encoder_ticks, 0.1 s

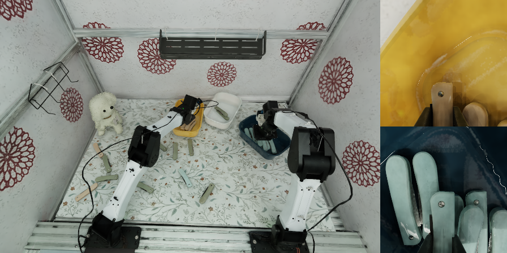R joints -3 120 88 -49 -2 -3, 447 -318 38, 25 0 -97, 1 -100 0, 22. L joints -26 156 134 -27 -26 28, 622 67 26, 73 8 -68, -45 -69 -57, 22. Camera -102 6 792, 63 3 -77, 3 -100 -1
2012,3410,3053,1494,2029,2016,22,1748,3826,3576,1745,1755,2363,22

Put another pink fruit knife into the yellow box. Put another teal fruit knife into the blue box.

2009,3404,3046,1544,2030,2008,0,1743,3823,3566,1812,1767,2371,12
